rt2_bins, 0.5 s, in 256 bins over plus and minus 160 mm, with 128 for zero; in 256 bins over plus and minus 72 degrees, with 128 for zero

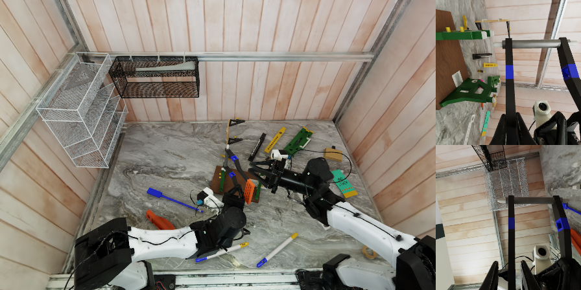R 281 -51 274, 40 92 -1, -17 7 -98, 24. L 250 -7 196, 93 -31 -18, 18 -6 98, 10. Camera -123 71 887, 63 -2 -78, -2 -100 0

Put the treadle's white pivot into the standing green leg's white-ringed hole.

0 129 127 127 128 128 129 190 141 172 141 168 116 135 255
